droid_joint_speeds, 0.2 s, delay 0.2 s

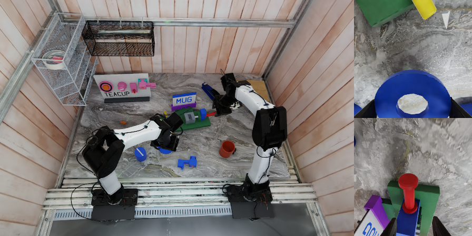R joints 11 112 91 -56 -14 90, 403 -188 95, 14 27 -95, -96 -18 -20, 43. L joints -47 97 63 -48 -3 -31, 227 76 55, 13 -6 -99, -27 -96 2, 80. Camera -180 50 950, 54 -3 -84, -3 -100 2

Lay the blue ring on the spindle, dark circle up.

[0.06, -0.06, 0.42, -0.40, -0.90, -0.09, 0.10, 0.13, -0.38, -0.10, 0.83, 0.35, -0.79, 0.27]
